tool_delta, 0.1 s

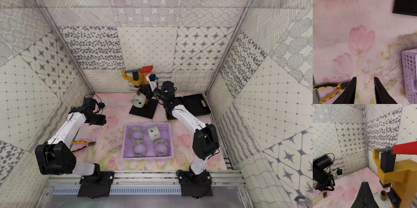R -88 505 549, -87 -4 48, 48 6 87, 0. L -376 741 436, 6 95 32, 99 -1 -14, 32. Camera 895, 0 78 63, 100 -1 0

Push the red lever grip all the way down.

R576500489522508504500 L500500500500500500499
